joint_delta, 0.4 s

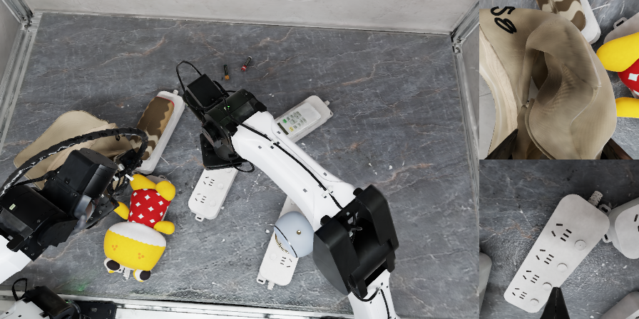R joints 42 125 110 -68 0 30, 334 1 94, 9 9 -99, 22 -97 -7, 0. L joints -30 65 52 -56 -27 25, 246 252 151, 49 24 -84, -62 -58 -53, 70. Camera 60 -44 841, 34 2 -94, 6 -100 0

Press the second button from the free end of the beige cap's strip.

R500506496502502499500 L500500500500500500495
